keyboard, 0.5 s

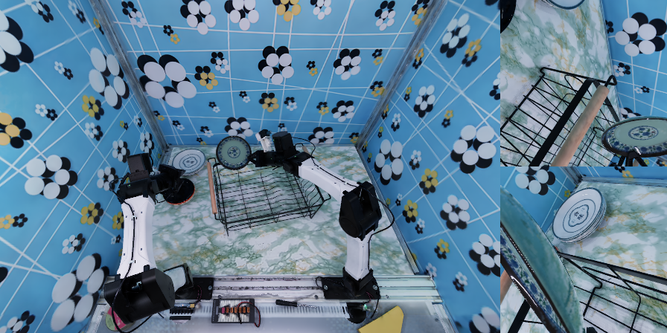R -6 654 584, -78 46 43, 63 56 54, 4. L -265 612 460, 29 63 72, 25 -77 58, 36. Camera 882, -1 77 64, 100 1 0

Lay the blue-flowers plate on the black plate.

R> d2 r29 s27 k30 e12 j7 x4 L> d93 r46 w25 i2 e17
